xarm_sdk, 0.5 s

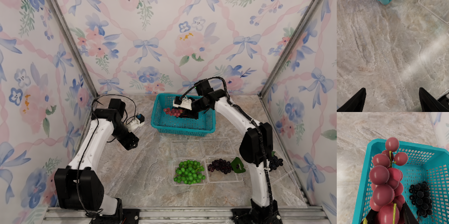R 454 8 169, 17 67 -72, 98 -7 17, 29. L 293 257 169, 18 -19 -97, -72 -69 1, 79. Camera -122 78 888, 63 0 -78, 0 -100 0
right.set_servo_cartesian([453.9, 8.1, 169.5, 166.8, -42.2, 94.8])
right.set_gripper_position(262)
left.set_servo_cartesian([292.6, 257.4, 169.5, 179.7, -15.0, -46.1])
left.set_gripper_position(725)

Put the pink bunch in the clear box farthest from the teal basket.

right.set_servo_cartesian([385.4, -112.3, 198.9, 169.4, -42.8, 51.3])
right.set_gripper_position(0)
left.set_servo_cartesian([398.8, 152.9, 164.4, 180.3, -30.3, -53.5])
left.set_gripper_position(734)
